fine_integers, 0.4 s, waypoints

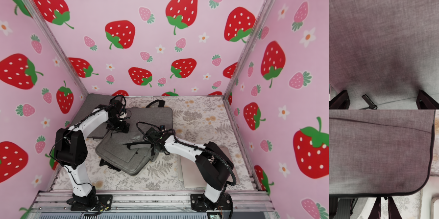R 280 -67 65, 40 -2 -92, 3 -100 3, 13. L 389 213 78, 11 -3 -99, -24 -97 1, 89. Camera -92 -88 879, 63 1 -78, 0 -100 -2
27967,-6697,6529,30526,571,6297,1265,38889,21291,7814,30934,-3789,1776,8950

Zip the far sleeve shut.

28157,-3216,6923,30715,778,6623,816,38062,21574,6822,31167,-3273,1097,9038
